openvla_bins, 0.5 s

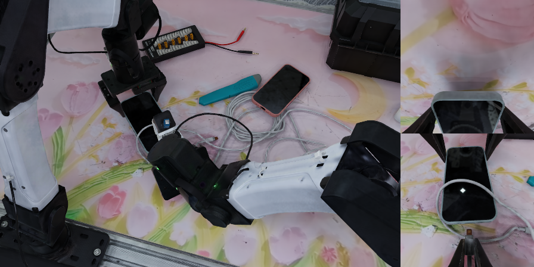R -57 50 762, -35 -23 91, 88 -40 24, 9. L -132 -64 833, 6 60 79, 87 -43 25, 73. Camera 720, -1 -52 -85

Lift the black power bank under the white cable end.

128 128 128 128 128 128 0 128 127 127 128 129 129 92
